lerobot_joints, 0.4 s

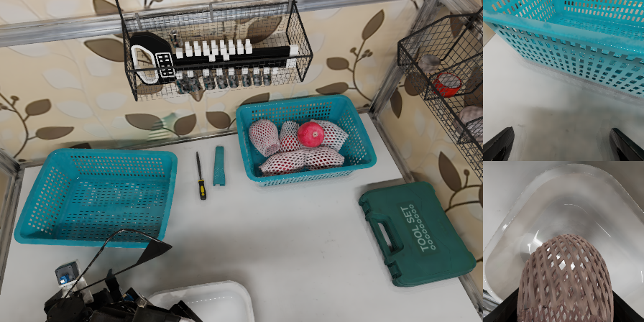R joints 66 135 125 -77 4 28, 201 125 86, 8 3 -100, 61 -79 2, 74. L joints -6 88 19 33 -15 -6, 353 312 49, 82 17 -55, 17 -98 -5, 94. Camera 146 -1 791, 52 -10 -85, -20 -98 0
{"right_j1.pos": 65.9, "right_j2.pos": 135.1, "right_j3.pos": 125.4, "right_j4.pos": -76.7, "right_j5.pos": 4.1, "right_j6.pos": 28.5, "right_grip.pos": 79, "left_j1.pos": -5.8, "left_j2.pos": 88.0, "left_j3.pos": 19.4, "left_j4.pos": 33.2, "left_j5.pos": -15.5, "left_j6.pos": -6.2, "left_grip.pos": 100}

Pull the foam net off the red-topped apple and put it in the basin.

{"right_j1.pos": 65.6, "right_j2.pos": 134.7, "right_j3.pos": 121.7, "right_j4.pos": -72.1, "right_j5.pos": 3.3, "right_j6.pos": 25.6, "right_grip.pos": 96, "left_j1.pos": -5.8, "left_j2.pos": 88.0, "left_j3.pos": 19.4, "left_j4.pos": 33.2, "left_j5.pos": -15.5, "left_j6.pos": -6.2, "left_grip.pos": 100}
